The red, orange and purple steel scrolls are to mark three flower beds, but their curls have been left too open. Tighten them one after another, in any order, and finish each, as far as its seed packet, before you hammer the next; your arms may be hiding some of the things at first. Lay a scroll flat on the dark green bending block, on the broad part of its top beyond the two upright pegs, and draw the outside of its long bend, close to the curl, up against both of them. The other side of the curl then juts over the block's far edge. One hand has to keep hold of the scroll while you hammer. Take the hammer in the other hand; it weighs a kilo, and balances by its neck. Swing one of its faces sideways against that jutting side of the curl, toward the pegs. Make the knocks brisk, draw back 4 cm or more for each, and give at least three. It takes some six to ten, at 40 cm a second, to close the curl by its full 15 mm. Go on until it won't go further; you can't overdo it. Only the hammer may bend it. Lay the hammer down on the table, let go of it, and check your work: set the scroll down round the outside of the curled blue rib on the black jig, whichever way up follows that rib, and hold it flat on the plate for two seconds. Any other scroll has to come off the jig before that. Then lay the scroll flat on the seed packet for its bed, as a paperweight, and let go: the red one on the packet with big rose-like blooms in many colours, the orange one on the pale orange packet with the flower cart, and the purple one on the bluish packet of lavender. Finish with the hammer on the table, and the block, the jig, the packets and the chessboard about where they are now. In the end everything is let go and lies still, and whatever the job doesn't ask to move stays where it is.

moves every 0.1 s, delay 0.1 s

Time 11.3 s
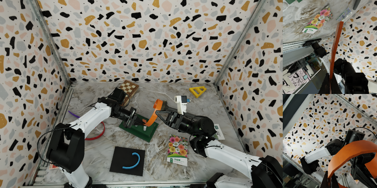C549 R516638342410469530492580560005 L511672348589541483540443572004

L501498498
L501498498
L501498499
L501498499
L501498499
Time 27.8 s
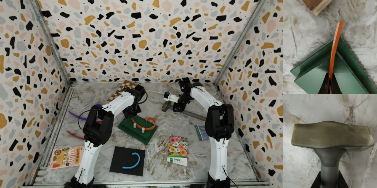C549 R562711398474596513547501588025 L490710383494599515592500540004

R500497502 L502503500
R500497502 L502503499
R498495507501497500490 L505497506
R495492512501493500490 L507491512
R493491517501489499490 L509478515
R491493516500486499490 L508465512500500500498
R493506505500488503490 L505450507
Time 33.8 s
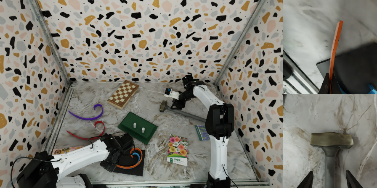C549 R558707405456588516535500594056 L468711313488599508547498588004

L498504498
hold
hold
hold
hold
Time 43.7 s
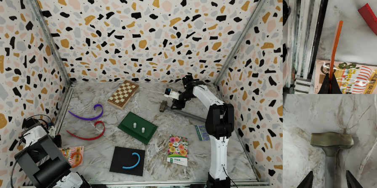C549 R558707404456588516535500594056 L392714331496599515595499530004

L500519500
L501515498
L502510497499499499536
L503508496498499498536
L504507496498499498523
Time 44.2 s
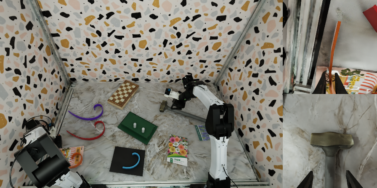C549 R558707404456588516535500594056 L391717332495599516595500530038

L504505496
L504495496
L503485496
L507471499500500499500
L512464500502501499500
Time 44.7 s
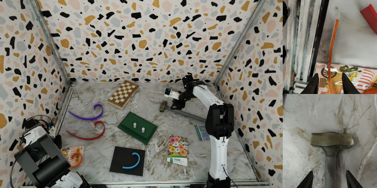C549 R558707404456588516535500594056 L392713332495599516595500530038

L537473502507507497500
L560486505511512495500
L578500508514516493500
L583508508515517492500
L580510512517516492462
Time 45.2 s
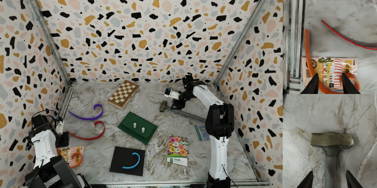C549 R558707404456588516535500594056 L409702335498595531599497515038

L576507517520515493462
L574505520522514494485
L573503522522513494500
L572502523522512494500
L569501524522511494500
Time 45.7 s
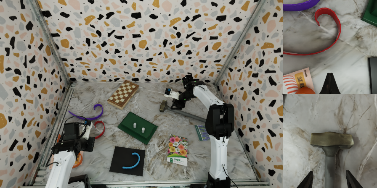C549 R558707404456588516535500594056 L447703338520583553597490480000

L567500526523509494500
L566497529525507494500
L567494531527507494500
L568491533529507493500
L566491533529506492500
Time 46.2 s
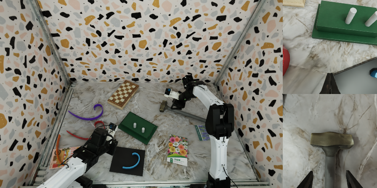C549 R558707404456588516535500594056 L474706341538570561589492455000

L566490533530506491500
L549497529527503490500
L534504526523501489500
L516506520518498490500
L508502515515497492500
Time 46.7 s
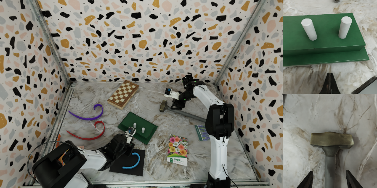C549 R558707404456588516535500594056 L495716346548558566582499442000

L504490512514497492500
L502486509512498494500
L499488505509498496500
L497494503506498498500
L495499501504498500500
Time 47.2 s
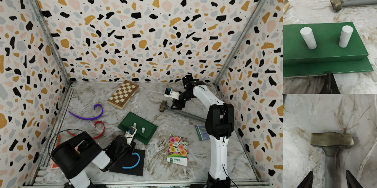C549 R558707404456588516535500594056 L498715350551548572582498443000

L495502500503498501500
L495502500502498501500
L498500500
L500497501
hold
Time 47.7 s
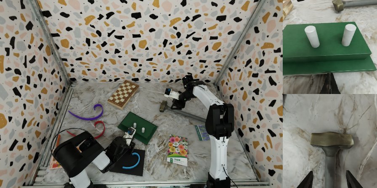C549 R558707404456588516535500594056 L496715350549546574583500444000

hold
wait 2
L504501505
L508500511
L512499517
L515498521
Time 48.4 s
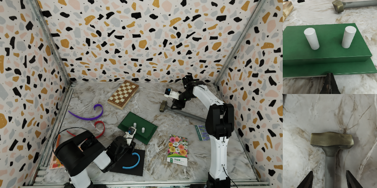C549 R558707404456588516535500594056 L498715352549545574583500445000

L513500518
L509503515
L508503516
L511500520
L513497523
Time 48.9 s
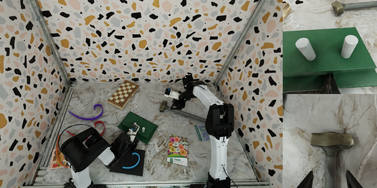C549 R558707404456588516535500594056 L501716356549547574583501444000

L513495525
L500500500500500500500
L500500500
L493500492
L494500495
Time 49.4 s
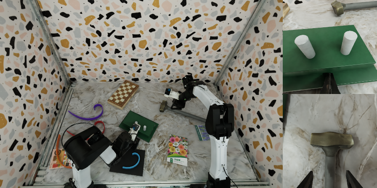C549 R558707404456588516535500594056 L502716357549546574583501444000

L495500495
L497500498
L497500498
L498500498
L498500499
L498500499
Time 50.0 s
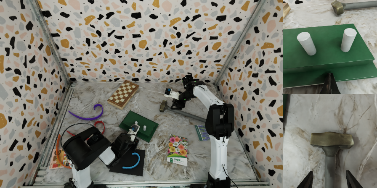C549 R558707404456588516535500594056 L501716356549546574583501444000

hold
hold
hold
hold
hold
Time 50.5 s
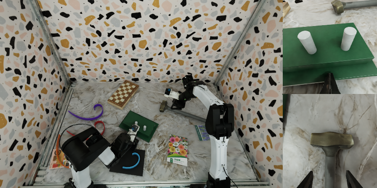C549 R558707404456588516535500594056 L501716355549547574583501444000

L504497506500497498500
L508493512500494498500
L510493517501494498500
L512494519501495497500
L510499518500497498500
L512499521500497498500
L515498523500498498500
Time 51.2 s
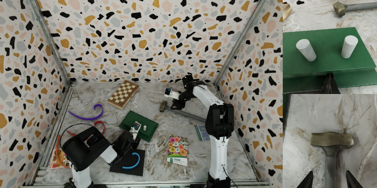C549 R558707404456588516535500594056 L503716358547547575584502446000

L515496525501498497500
L506495512501498496500
L497495500502498496500
L491495491502498496500
L488495486502498496500
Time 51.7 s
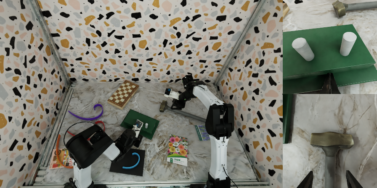C549 R558707404456588516535500594056 L505716360546548575584502446000

L492494491501498497500
L496494498501497497500
L502491503502498496500
L502494503502498496500
L502495502501498497500
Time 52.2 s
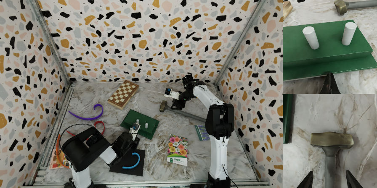C549 R558707404456588516535500594056 L501716357546548575585502447000

L502494502501498497500
L502495502501498497500
L501495503502499498500
L501496503
L501497502
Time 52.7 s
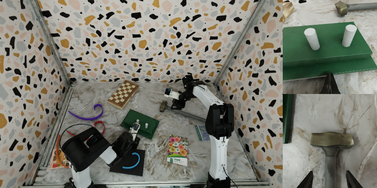C549 R558707404456588516535500594056 L502715358546546576586500449000

hold
hold
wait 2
L498497496
L495493492
L492488488
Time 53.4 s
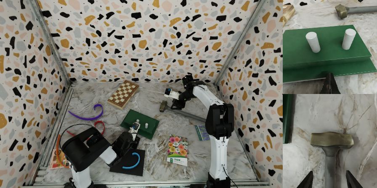C549 R558707404456588516535500594056 L502714358546544577586500449000

L489487484
L489485487497499502538
L489485490494498502538
L472492493487488500524
L456499494481479499500
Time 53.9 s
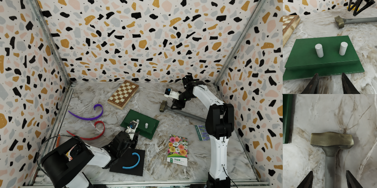C549 R558707404456588516535500594056 L500703355547540579586498450038

L440508495474470497500
L428515496470463495500
L422521493467460494500
L420524489465459494500
L420523486465459493500
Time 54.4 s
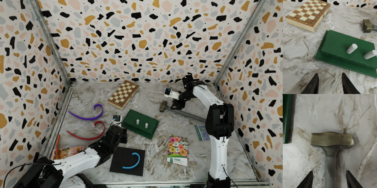C549 R558707404456588516535500594056 L478699357521556580597480488038

L422520483465460492500
L425518480465461491500
L429517477465462489500
L432517476465462488500
L434518474465463488500
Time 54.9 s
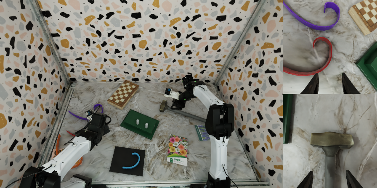C549 R558707404456588516535500594056 L447700358490579560583474548038

L437516472465464487500
L440513472467464486500
L449514473470467486500
L458517473472471487500
L478522473478481490500
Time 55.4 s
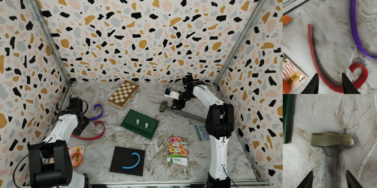C549 R558707404456588516535500594056 L416704356482596521541488590038

L493524475484489492500
L504517478489495494500
L506512481491498495500
L506510483491499496500
L506510483491499496500
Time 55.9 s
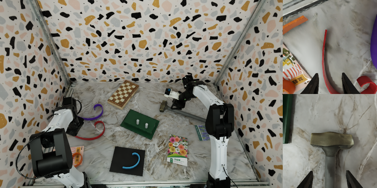C549 R558707404456588516535500594056 L413708355484598513533493594038

L505509483491499496500
L506508483492499496500
L505507484493499497500
L503505487494499498500
L502503491496499499500
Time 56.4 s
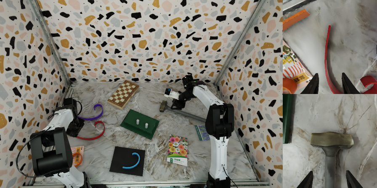C549 R558707404456588516535500594056 L414710352486599509533496594038

L500502495
L500501498
hold
hold
hold
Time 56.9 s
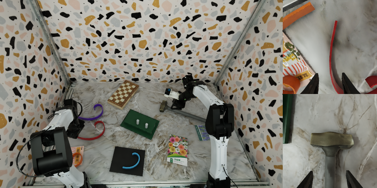C549 R558707404456588516535500594056 L414710350487599506532499595038

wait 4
L499499502
L499499502
R501509501 L499506502
R501519501500502500500 L499514502
R501528501 L499521501
R501533502 L499525502
R500528506 L498522504
R500527508 L497518506
R500521507 L497510507
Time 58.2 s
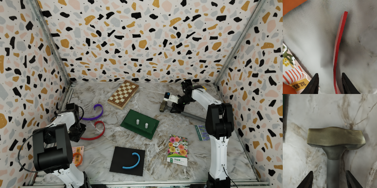C549 R558716403456588516535501594056 L415719348487599503532501595038

R500517505 L497505506
R501513503 L498501505
R501510503 L498501503
R501510501 L499501502
R501510500 L499501501
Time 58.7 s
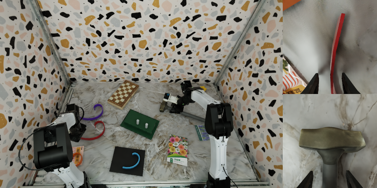C549 R558718405456588518535499594056 L415720350487599505532499595038

R501507500498502499460 L499501501500501500463
R501503500499501499460 L499501500499501500463
R501500500500501499462 L499501500499501500485
R501500499500500499476
R501500499500500499476
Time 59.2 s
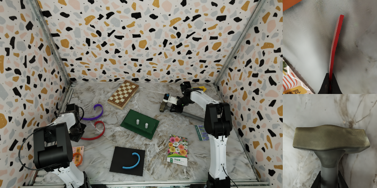C549 R558720405456588517536500593025 L414720350487599506532498595003

R501500499500500499476
hold
hold
hold
hold
R501492500499501497490 L500491500
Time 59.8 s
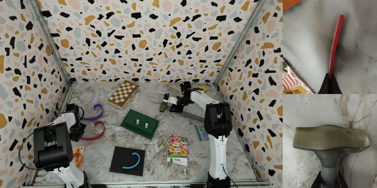C549 R558720405456588517536500593025 L414720350487599506533499595003

R501485499498501495490 L500482499
R502475500497501493490 L500469500
R503466501497501491490 L500457501
R503459502497501491490 L501442505504500500498
R501452502498500492490 L502431505505500500498
R503449507500502494490 L512424507505502500498
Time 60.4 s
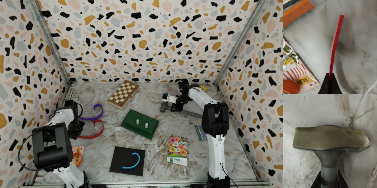C549 R560718404467594511537502593025 L413712350487599502533503595004

R504447512502504496490 L521424507504504500498
R504452517506505499490 L542444513503509499498
R503457519508505503490 L561463517502514499498
R499460516509503505490 L571479521501516498498
R495461515509502506490 L571486525501515498498
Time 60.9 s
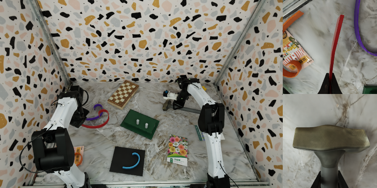C549 R564715404479598505542505590025 L428693359486599506548501587004

R495460515510501506490 L568488530503513498498
R494458517512500507490 L567486532504513498498
R494457518513500507490 L568484532505513498498
R494458517512500507490 L568484532505514497498
R494459516512500507490 L568485531504514497498
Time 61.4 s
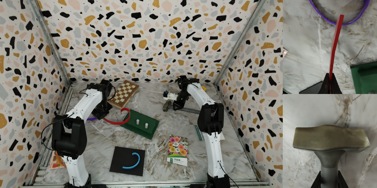C549 R564715404479598504543506590025 L452693371488599508566502575004

R493461515511500507490 L567484530504514497498
R492468510509499506490 L568484529503515497498
R493473506507499504490 L569483527502516497498
R494480503505499503490 L566487524504516497498
R496488502504499501490 L563491521506517496498
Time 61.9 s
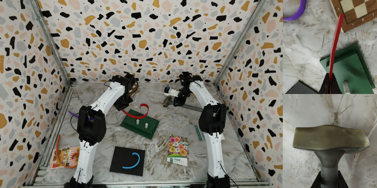C549 R564707407475596511544502590025 L479694387491599513581499559004

R497496502 L544504509502513497498
R498504501 L530512504500509498498
R499507501 L516513500499505499498
R500507501 L511509500500502498498
R501507502 L510499500501501497498
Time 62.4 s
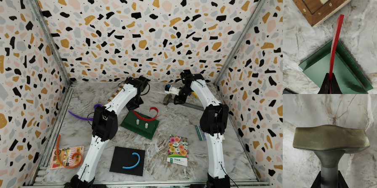C549 R563704408473595514544499590025 L492702390491599512588502548004

R501507501 L510493500502501496498
R501507501 L510489501503501496498
R501507500 L510487501503501496498
R501507499 L510487501503501496498
R502507499 L510487501503501496498
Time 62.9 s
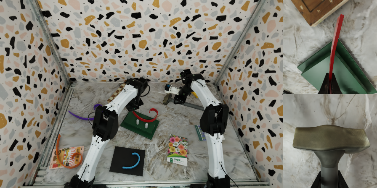C549 R563703409473595515544498590025 L492705390491599511588503547004

R501507498 L509487501504500496498
R501506499 L507488501503500496498
R501506499 L506489500503500497498
R501504499 L504489499502500498498
R501504499 L503489499
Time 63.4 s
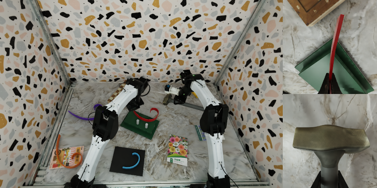C549 R563704408473595514544499590025 L493704390493599511588501547004

R501504499 L501490500
R500503500 L500490501
R500503500 L499491501
R500503500 L499493501
R500503500 L499497500
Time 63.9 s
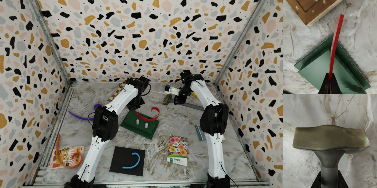C549 R563704408474595514544499590025 L494702391494599513589499547004

R500502500
R500502500 L499503500
R500502500 L499503500
L499503500
L499503500
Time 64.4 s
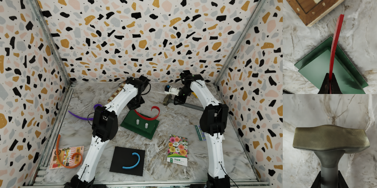C549 R563706408474596513544499590025 L494701391495599514588498547004

R500498500 L499503500
R500497500 L499503500
R500497500 L499503500
R500497500 L499503500
R500497500 L499507498
R500497501 L499510497
R500497501 L498513495
R500497501 L498511495
R500498501 L499506497
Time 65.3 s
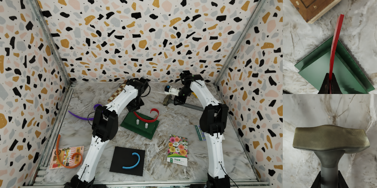C549 R563706408474596513544500590025 L493705389493599511588502547004

L501502498504500498498
L501501499504500498498
L501502498504500498498
L500503496503500498498
L500502495
